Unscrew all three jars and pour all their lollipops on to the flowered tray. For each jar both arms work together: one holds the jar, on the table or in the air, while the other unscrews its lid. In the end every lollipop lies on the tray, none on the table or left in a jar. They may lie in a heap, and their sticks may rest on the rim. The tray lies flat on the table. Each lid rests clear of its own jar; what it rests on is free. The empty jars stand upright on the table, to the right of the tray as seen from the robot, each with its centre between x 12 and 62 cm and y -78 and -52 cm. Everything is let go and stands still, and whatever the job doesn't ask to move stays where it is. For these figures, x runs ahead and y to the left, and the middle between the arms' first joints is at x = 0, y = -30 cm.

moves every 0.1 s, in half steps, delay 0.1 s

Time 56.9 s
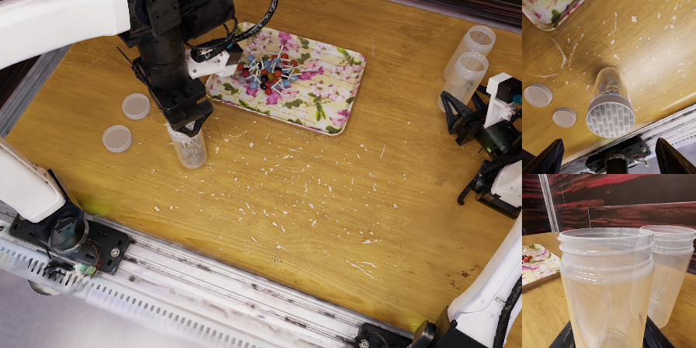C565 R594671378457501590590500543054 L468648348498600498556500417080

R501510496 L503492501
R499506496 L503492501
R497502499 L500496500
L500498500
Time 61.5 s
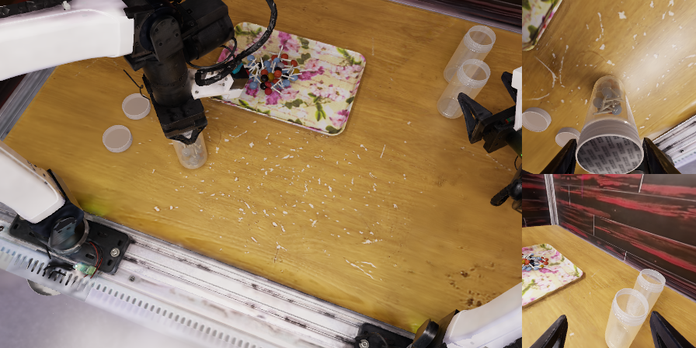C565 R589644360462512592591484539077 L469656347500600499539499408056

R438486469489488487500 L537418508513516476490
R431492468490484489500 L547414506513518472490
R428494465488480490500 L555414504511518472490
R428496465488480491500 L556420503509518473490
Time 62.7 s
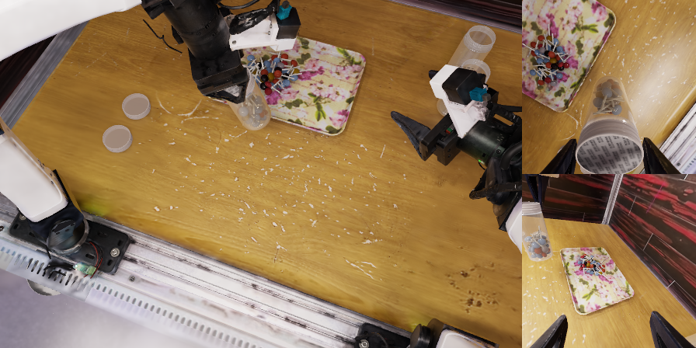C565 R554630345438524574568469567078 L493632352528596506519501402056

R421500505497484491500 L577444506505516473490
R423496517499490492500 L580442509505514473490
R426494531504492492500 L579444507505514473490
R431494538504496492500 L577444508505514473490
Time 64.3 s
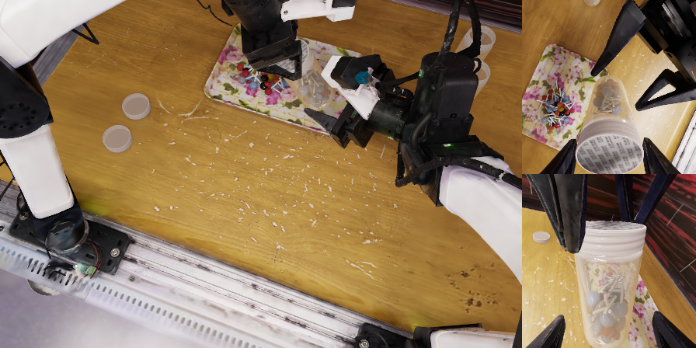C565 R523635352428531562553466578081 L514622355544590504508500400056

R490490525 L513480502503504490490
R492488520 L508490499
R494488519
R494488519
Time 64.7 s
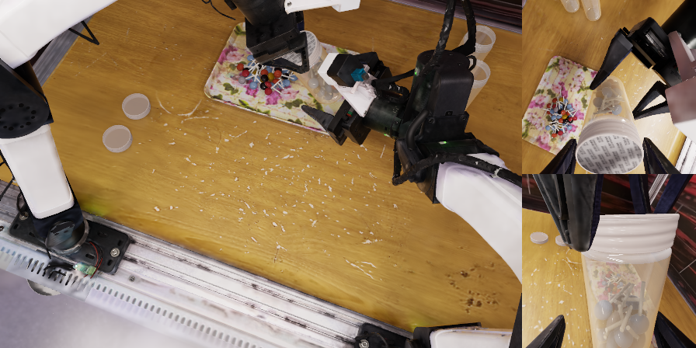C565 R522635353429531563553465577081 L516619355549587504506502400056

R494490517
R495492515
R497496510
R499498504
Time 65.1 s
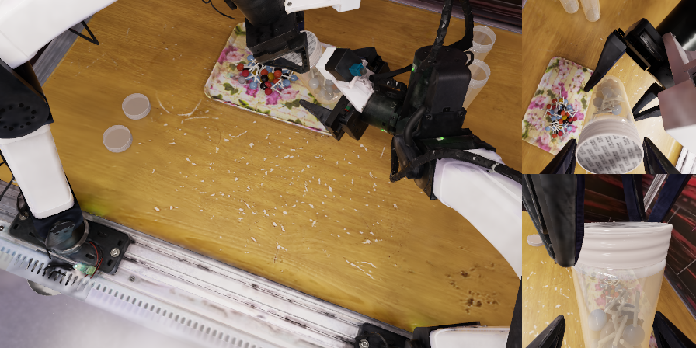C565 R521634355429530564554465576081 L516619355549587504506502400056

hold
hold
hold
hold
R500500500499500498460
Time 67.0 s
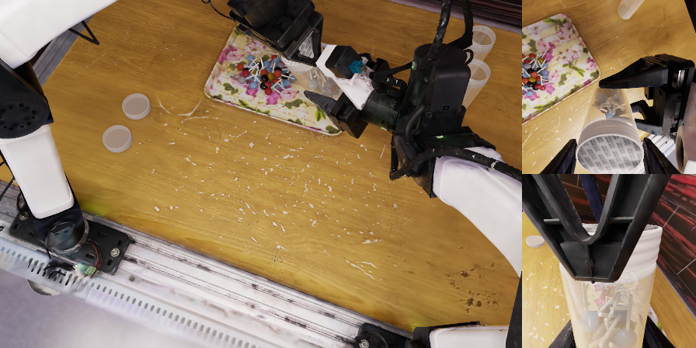C565 R521634355429530564555466576055 L515619355549587504566466433056

R506510500 L501500502414346491490
R506512500 L499500504414346491490
R506514500 L499500503414346491490
R504516499 L496494501437388495490
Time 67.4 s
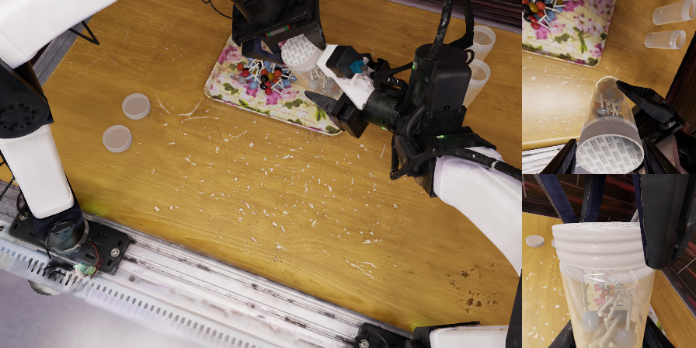C565 R522634355429530564555466577055 L514620355549587504586451509056

R506516498 L492490501461428497490
R506516500 L489486500478462499490
R506518498 L489492498487480500490
R503520497 L490496497492488503490
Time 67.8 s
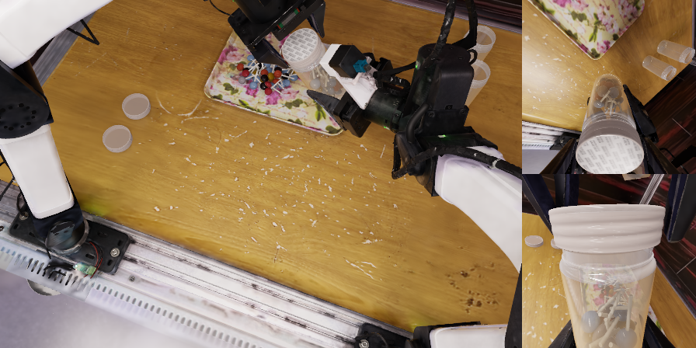C565 R523634356429529564555466576055 L514618355550586505575454548056

R503520497 L492500496494492502490
R503520497 L492500496494494502490
R503520497 L490500497496496501490
R503520497 L492500496
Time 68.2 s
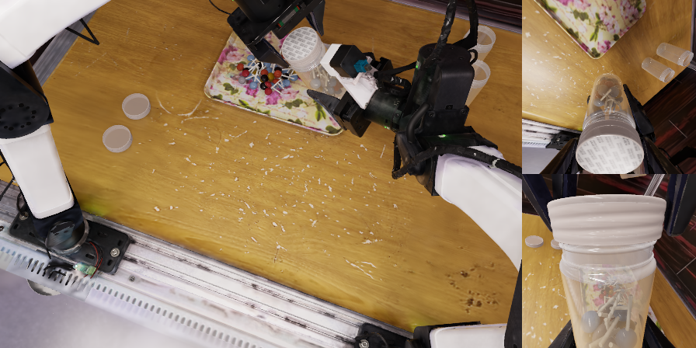C565 R523634356429529564555466577055 L514618355550587505573455550056

R503518497 L492500496
R504506499 L493500498
R503494503 L493500498
R501490504 L493500498
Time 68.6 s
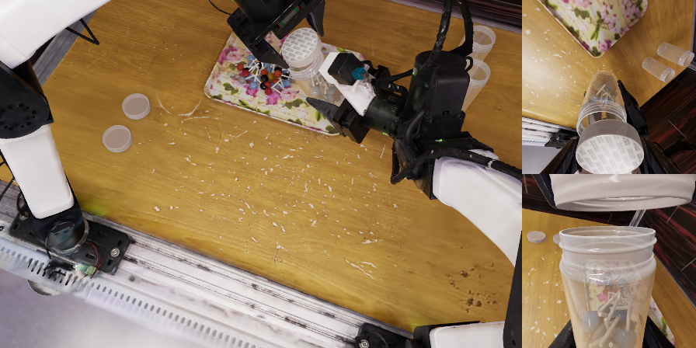C565 R523638355429531563554467577055 L514618354550586505573455551056

R501492502 L493500498
R501494502 L493500498
R503496501 L493500498
R501496502 L493500498
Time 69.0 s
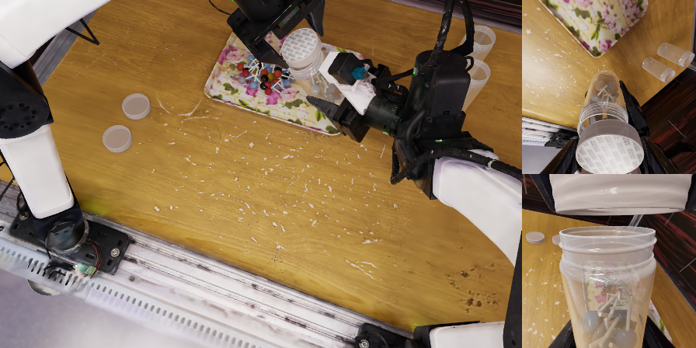C565 R523637355429530563554466577055 L514618354550587504573455552056

L494500500
L496500499
hold
hold
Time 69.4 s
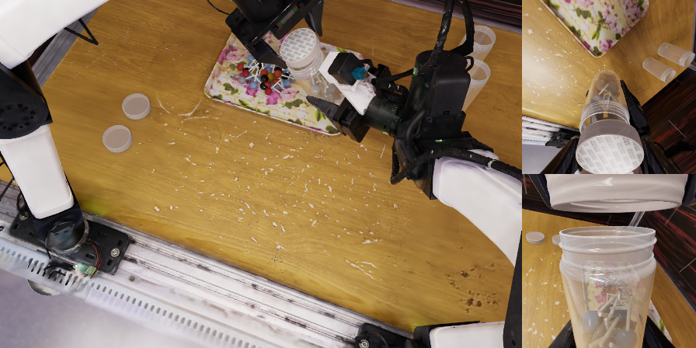C565 R523637355429530563554466577055 L513618354550587504573455552056

L498504501
L498504501
hold
hold
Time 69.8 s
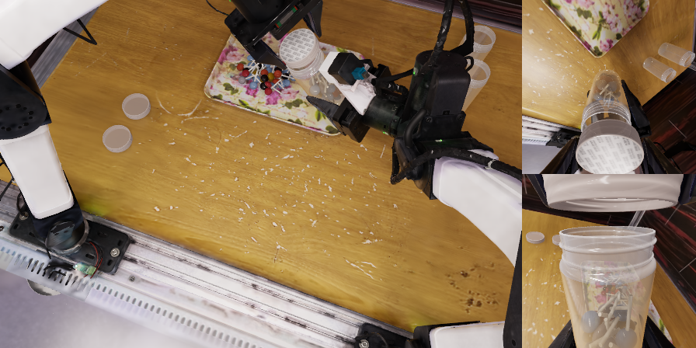C565 R523637355429530563554466577055 L513618354550587504573456552056

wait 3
R492514513491502505490 L474490499501504508490
R482530528481502513490 L448480498503510514490
R472548540473504518490 L425490493507514519490
R460560542466504523490 L414504491509518520490
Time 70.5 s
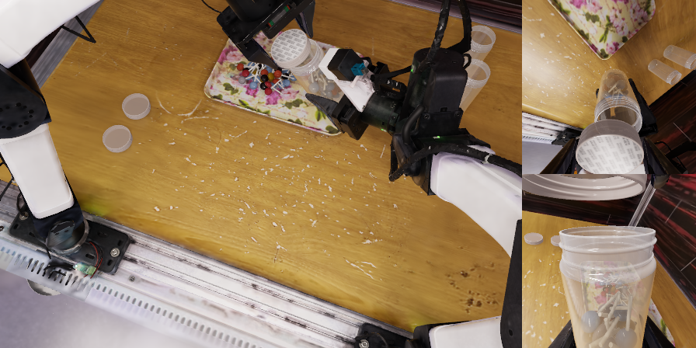C565 R522639358428530563555470578055 L509618354546589503575459551056

R458554537468504522490 L414520485508520521490
R450548539470504524490 L420538484506520521490
R447546543470506524490 L430550489508520521490
R445550543470506522490 L437556491507520519490
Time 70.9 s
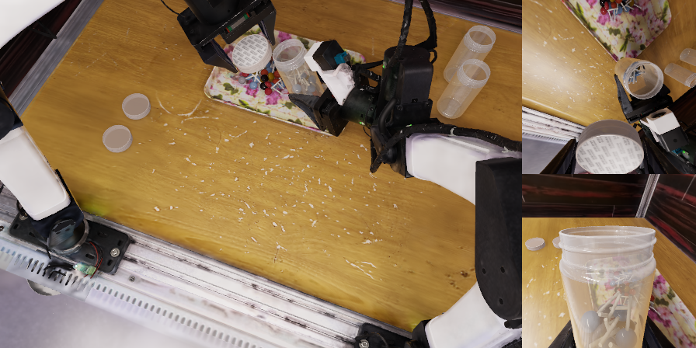C565 R516649364426534558558488580055 L495620352538592502582465545056

R442554540470506522490 L442558493508520516490
R440556539469508520490 L448556498509520514490
R446550532473506518490 L458548500509518512490
R454542525476506515490 L460550502510516511490
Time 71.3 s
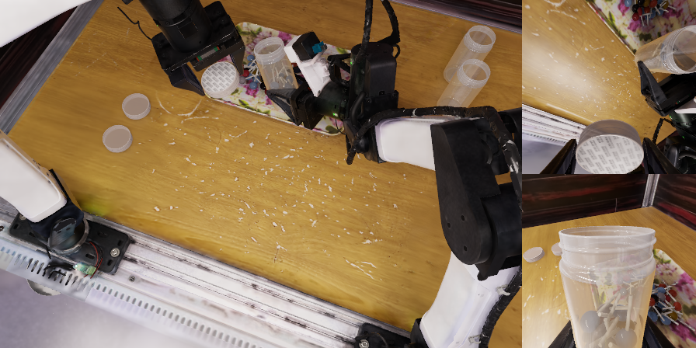C565 R507657370424535555560505580055 L484630349529596499589474538056

R463536522481506513490 L458556502510516509490
R472526517484506510490 L465550502508514510490
R480520509463516526490 L465552504508516510490
R489516504438526542490 L468556505508516510490
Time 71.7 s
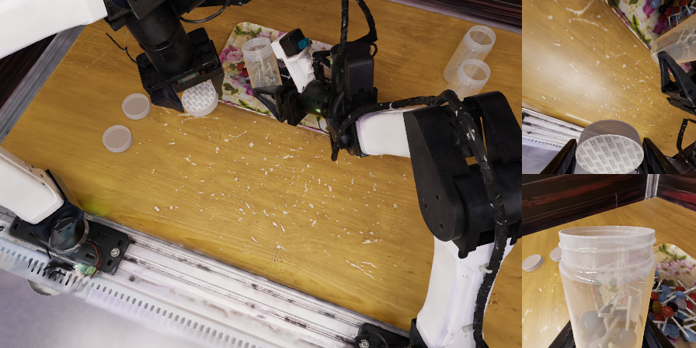C565 R501661373423536553561516577055 L476639347523597499592479533056

R494514502442526540490 L474548503507514508490
R494514502430530549490 L472550504507514508490
R496516501418536555490 L474554505507516508490
R496516499404540565490 L467568503506516511490
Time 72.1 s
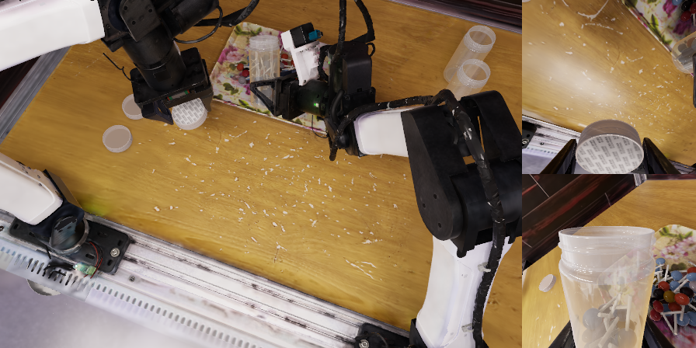C565 R501661374423535554564548560055 L471647346518598499595483527056

R496518499397544569490 L467572503507516512490
R496518499394544571490 L474570505506516511490
R496518499392546573490 L480564509508514510490
R496518499407538561490 L485560512507514508490
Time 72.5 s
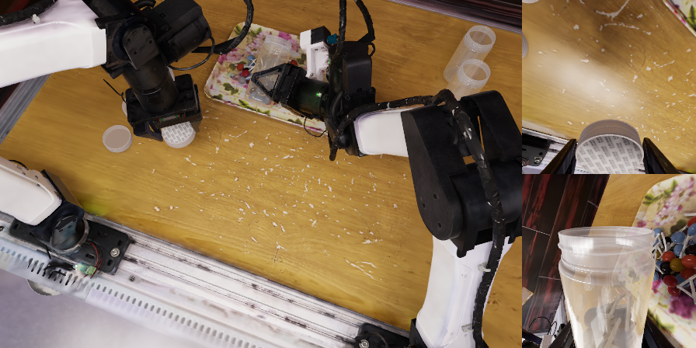C565 R501661375423536553550585515055 L465659345512599498597489522056

R496516499425532551490 L487560511507512508490
R496514499438524540490 L491560510505512509490
R496512499447522534490 L491562510505512509490
R496510499450520533490 L495560510503510509490
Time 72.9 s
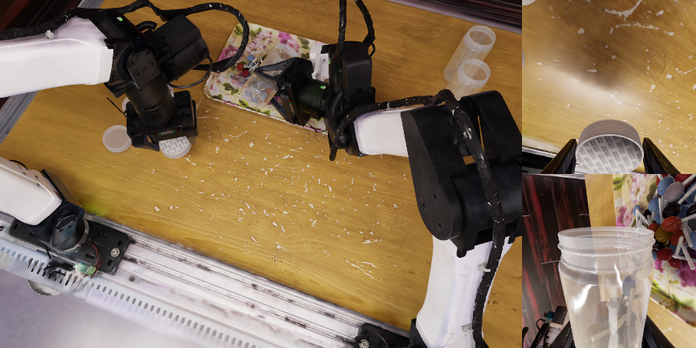C565 R502661375423536553527593477055 L462668344509600499598492517056

R496508499451520530490 L495558510502510510490
R496508499464514524490 L500540511503508508490
R496504499465514521490 L499536509503508508490
R496502499467512520490 L498534507503508508490
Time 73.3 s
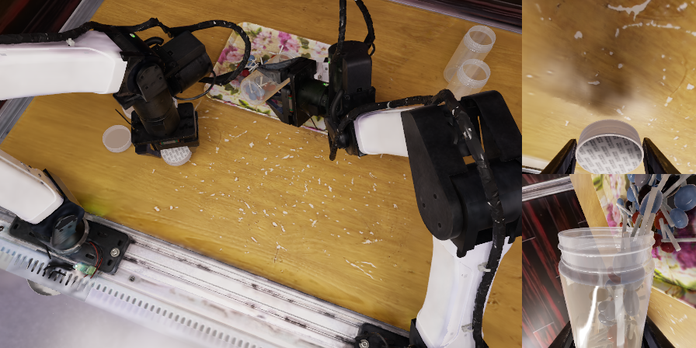C565 R502661375423536553512589457055 L462675345506600499599494514056

R496500499471512519490 L495534504501506508490
R496496499471512519490 L494534502499506509490
R497494497473510518490 L496530501499506509490
R497492497471510519490 L496530501499506509490
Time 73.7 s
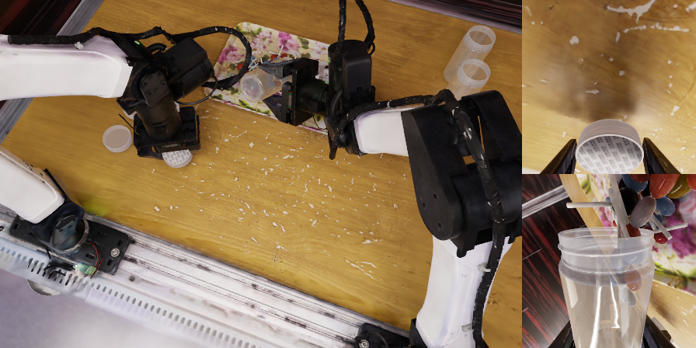C565 R502661375423536553501583445055 L461678346505600500599495513056

R497492497478508515490 L496524499499506509490
R497486497476510515490 L495524498498506507490
R497482497473510518490 L496526499500506506490
R497478497475510518490 L495528498499506509490
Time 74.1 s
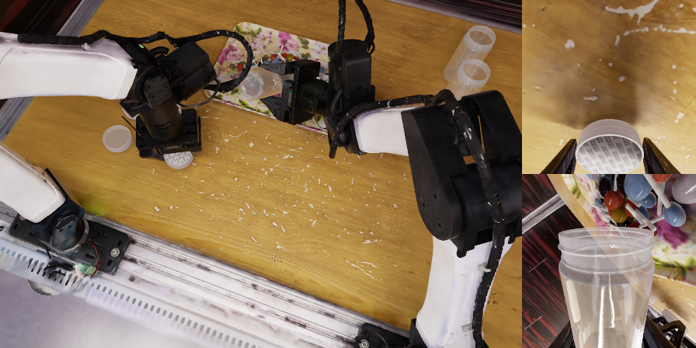C565 R502662375423536553492576435055 L461680346504600500599496512056

R495480498481508513490 L495522498499506509490
R497484497488504509490 L497516499498506507490
R497490497493502505490 L496512499498504507490
R497492497 L495512498498504507490
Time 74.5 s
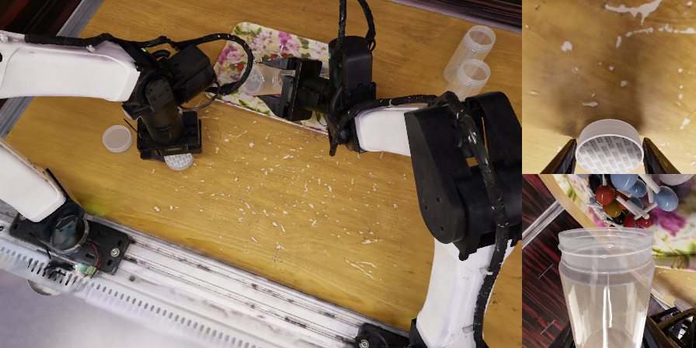C565 R502660375423536553485570430055 L461682346504600500599496512056

R497492497 L494512496498504507490
R497490497 L497510497498504507490
R497490497 L497506497
R497492497
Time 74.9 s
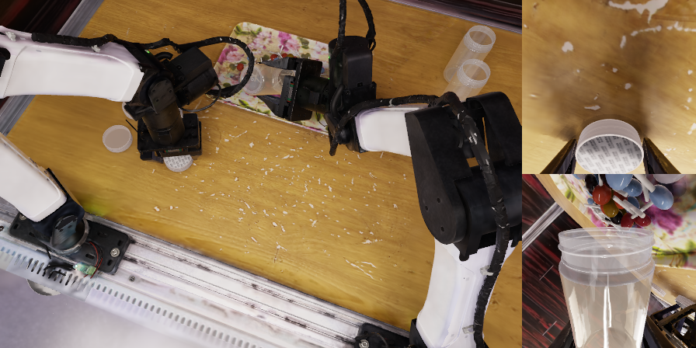C565 R502660375423537552484568429055 L461683346501600499599499511056

R497496499
hold
hold
hold
R497502499537484474490 L502498499500500500517
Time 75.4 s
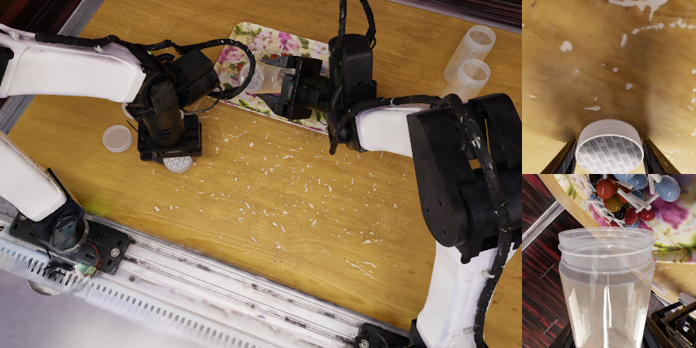C565 R502659375423536552484569429055 L461684346500600500600500510056

R497502499573468450490 L500498500500500500517
R500502500606454428490 L500476500500500500515
R503502501623446417490 L501454502
R503502501628444413490 L503426501
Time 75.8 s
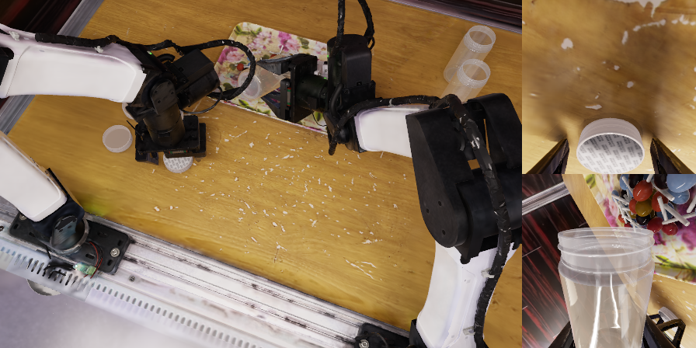C565 R501658375423536552509588453055 L460683345499600499600501509071

R503502501629444411490 L504404505
R503502501601456432490 L500422500
R526500501574472452490 L494438494
R549496499555486469490 L487450488
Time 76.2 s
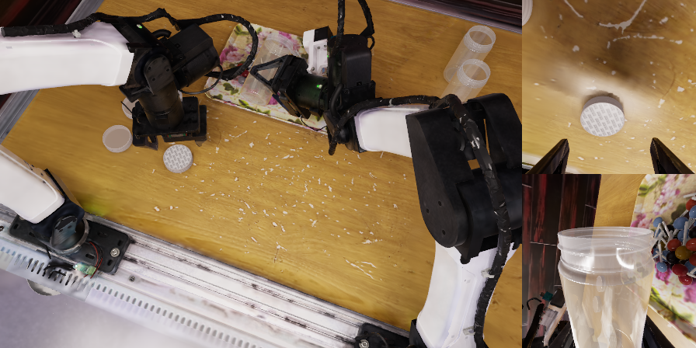C565 R501658374423536553548587509055 L462671347502600501600498509071

R575494494547492477490 L490462491
R595494491546496481490 L497470497
R585494493541496485490 L497480499
R579494488541496485490 L500486500
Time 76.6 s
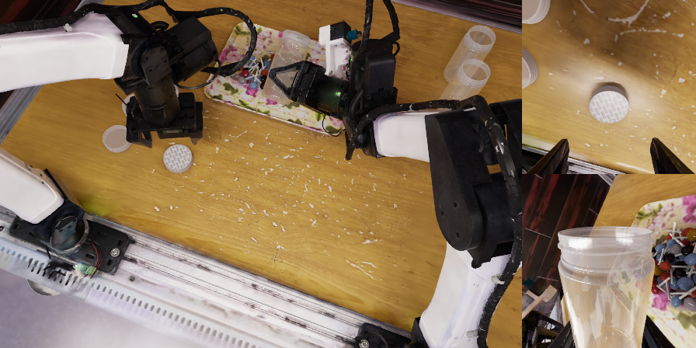C565 R511657374426534558557577528055 L461668346499600499600501509071

R577492485543494482490 L503486501
R576492481541494483490 L503486503502498495500
R581492483541496483490 L503486503502500495500
R584494480541496483490 L503490503
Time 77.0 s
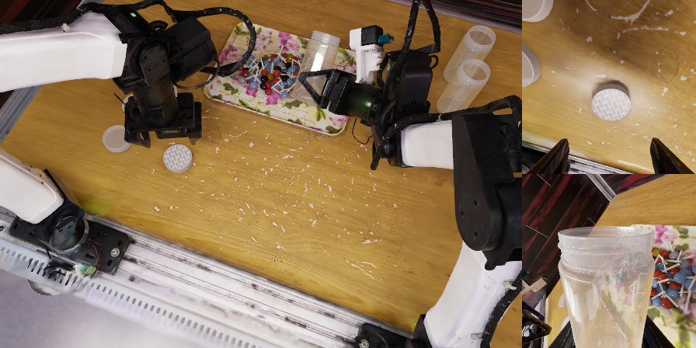C565 R524656373429529564562567539055 L460667346499600499600501509071

R579498478539496484490 L503496501
R580498475540496481490
R580498473540496481490
R579502471539496479490
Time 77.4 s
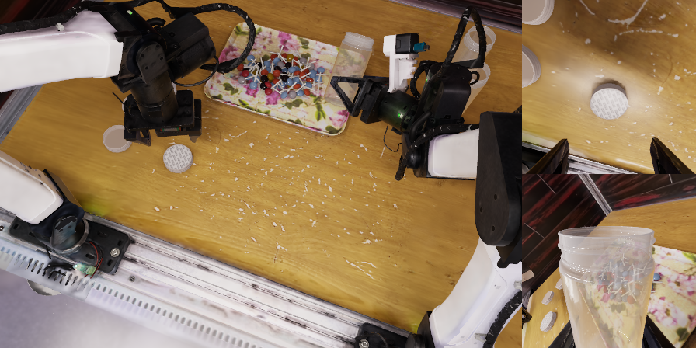C565 R538656372432523570568555548055 L461666346500600500600500509071

R580506469537496480490
R579514467535498479490
R579522465533498480490
R577534461529498479490
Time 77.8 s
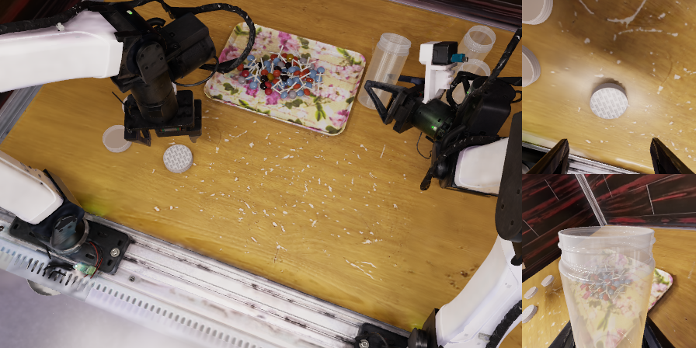C565 R553654369436516575574539555055 L461666346500600499600500509071

R577542459525498480490
R576544457523498481490
R574546458524498483490
R572550457522498484490
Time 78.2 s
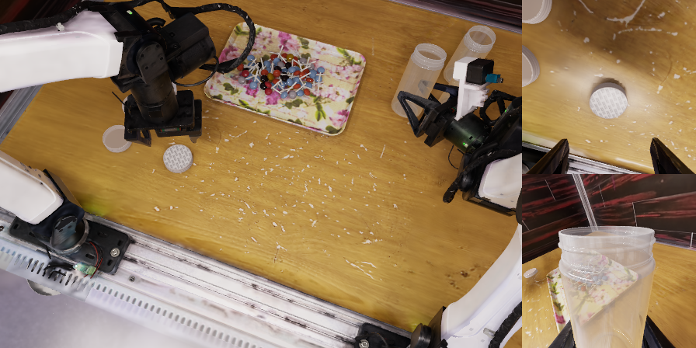C565 R568656366440511579579523557055 L461666346501600499600499509071

R567554456522498484490
R541542466514496486490
R531542469513496489490
R527540475513496489490
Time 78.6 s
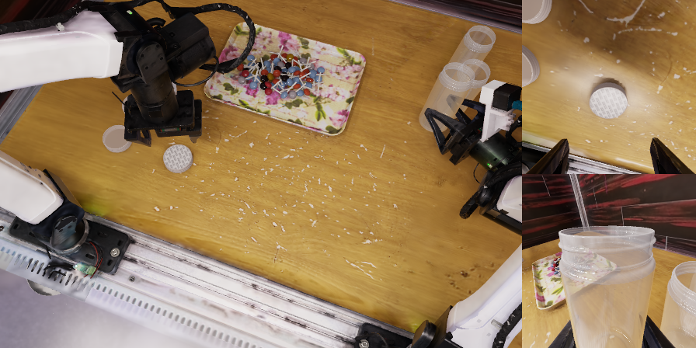C565 R580661361443507582582512556055 L461666346501600499600499509071

R530550476512498491490
R532550478508500493490
R527540480506500494490
R515536482504498494490
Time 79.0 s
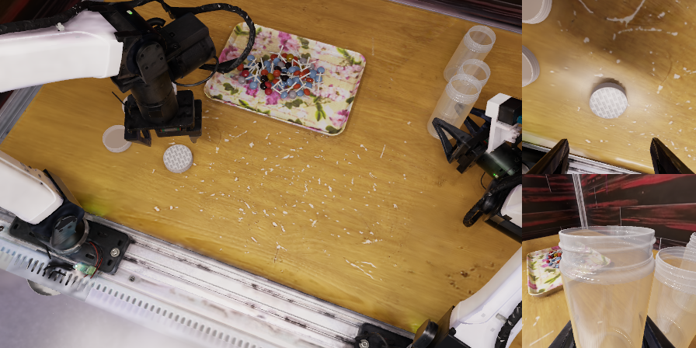C565 R584665359443505582582505557055 L461666346501600499600499509071

R507538485
R503544484
R503546484498498501490
R503544486
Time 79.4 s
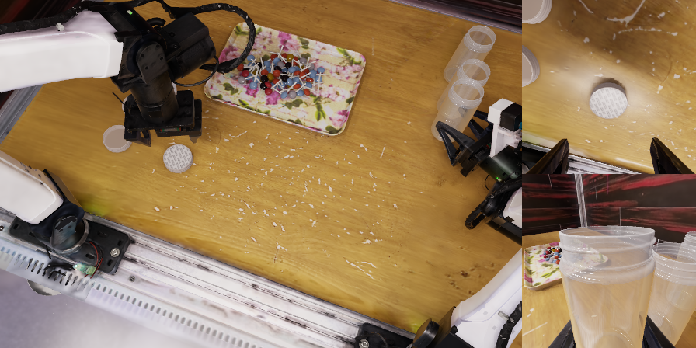C565 R586667359442504582582500558055 L461666346501600499600499509071

R505544485
R503538486
R501534485
R499530485
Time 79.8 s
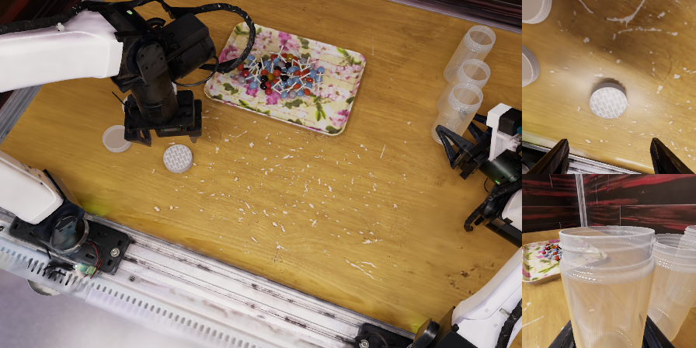C565 R587669359442503582582499558055 L461666346501600499600499509071

R499530485495500504490
R499530485495500504490
R499530485493500505490
R498526488493500505490
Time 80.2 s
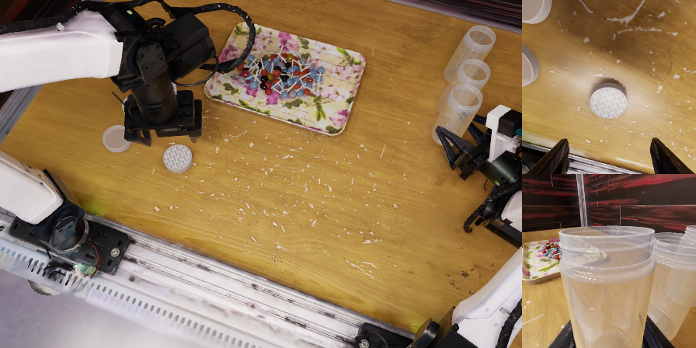C565 R587670358442503582582499558055 L461666346501600499600499509071

R497516491
R495512493
R496508495
R499504496
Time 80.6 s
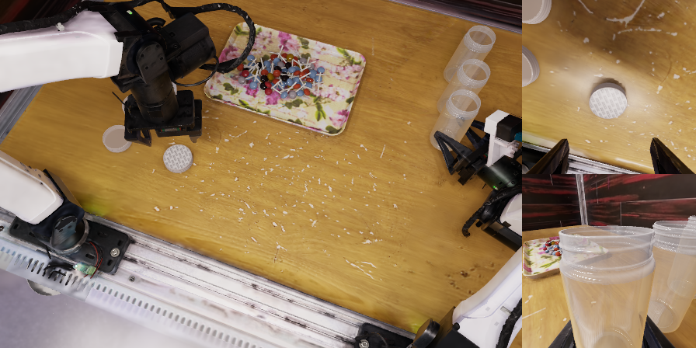C565 R587672357442504581581500558055 L461666346501600499600499509071

hold
hold
hold
hold
R500500500501500502524
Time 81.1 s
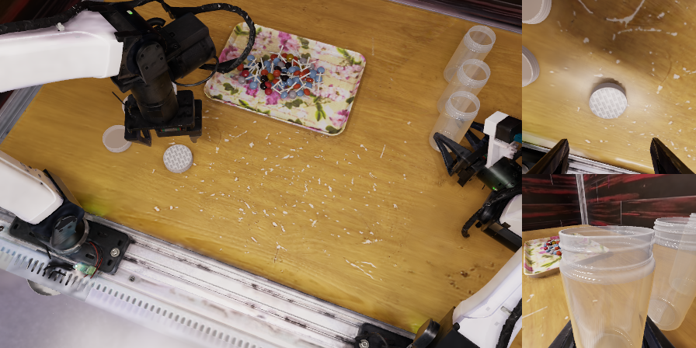C565 R587672357442504581581501558055 L461666346501600499600499509071

R500500500501502502524
R500500500500500500521
hold
hold
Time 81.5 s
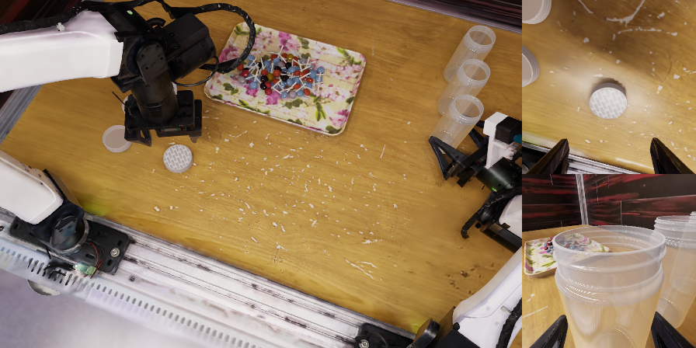C565 R586673357442504581581501558077 L461666346501600499600499509071

hold
R509488490
R518480479499500498500
R529466462496500495500
R536450453497500492500
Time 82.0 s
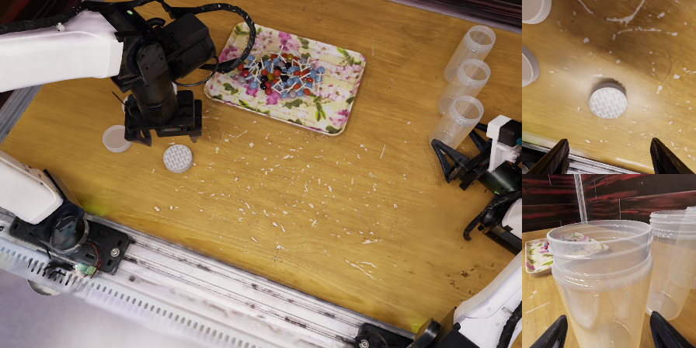C565 R588673355443505582582504557077 L461666346501600499600499509071

R530446455499496492500
R522462456496494495500
R501488468494492500500
R493498481494492502500
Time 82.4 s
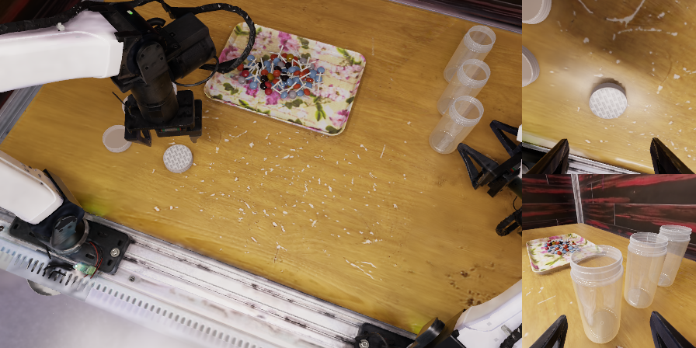C565 R595665348445508583584500555077 L461666346501600499600499509071

R489498493498494501500
R493490498
R496484501505496496500
R498482501505496496500
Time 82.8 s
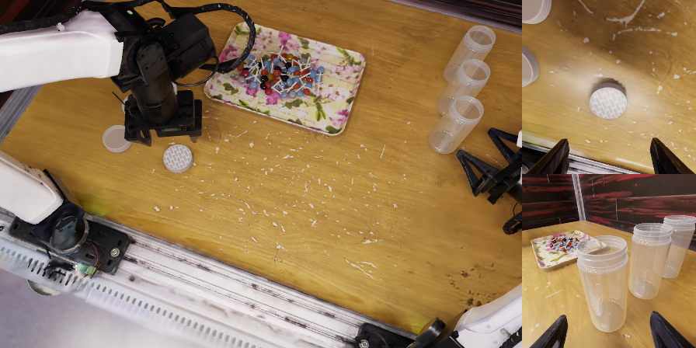C565 R595667346444510582583504556077 L461666346501600499600499509071

R499482503505496496500
R499484503506496498500
R499492503
hold
